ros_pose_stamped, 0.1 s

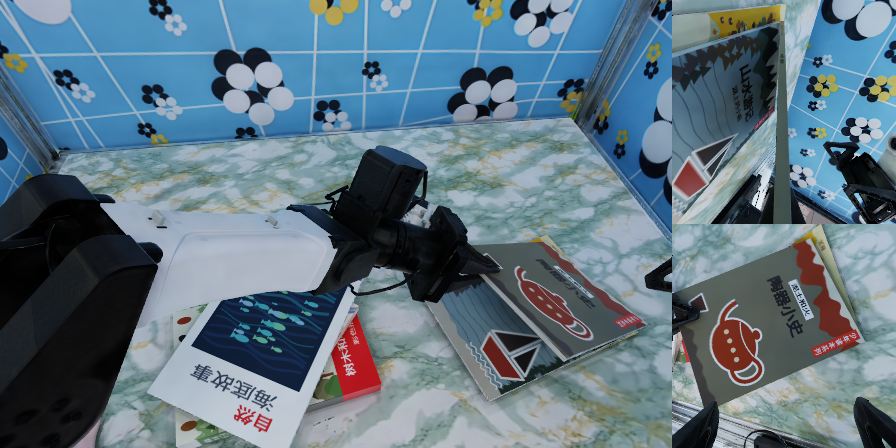R 215 -365 172, 35 40 -85, -5 -89 -45, 93. L 297 -192 116, -5 -91 -42, 23 -42 88, 7. Camera 21 3 542, 65 -2 -76, -7 -100 -3
right_pose: {position: {x: 0.2149, y: -0.3649, z: 0.1725}, orientation: {x: -0.958, y: 0.065, z: -0.168, w: 0.222}}
right_gripper: {position: 0.0932}
left_pose: {position: {x: 0.2967, y: -0.1925, z: 0.1159}, orientation: {x: 0.838, y: 0.083, z: -0.085, w: 0.532}}
left_gripper: {position: 0.0065}

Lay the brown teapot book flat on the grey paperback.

right_pose: {position: {x: 0.1799, y: -0.3504, z: 0.1626}, orientation: {x: -0.956, y: 0.130, z: -0.099, w: 0.242}}
left_pose: {position: {x: 0.2900, y: -0.2005, z: 0.1169}, orientation: {x: 0.841, y: 0.057, z: -0.079, w: 0.532}}
left_gripper: {position: 0.0000}
